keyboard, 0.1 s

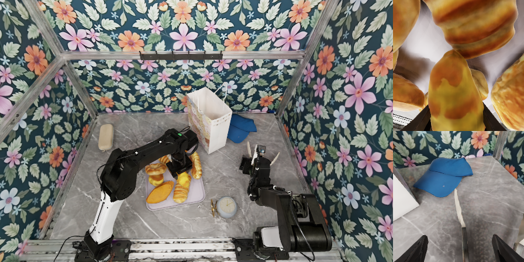R 266 800 486, 11 43 90, 99 7 -15, 79. L -72 831 418, 4 99 -14, 85 4 53, 50. Camera 893, 0 77 63, 100 0 0

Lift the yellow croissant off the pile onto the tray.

R> a17 r15 s6 k2 q3 l1 x1 L> a6 r16 i1 l1 x6
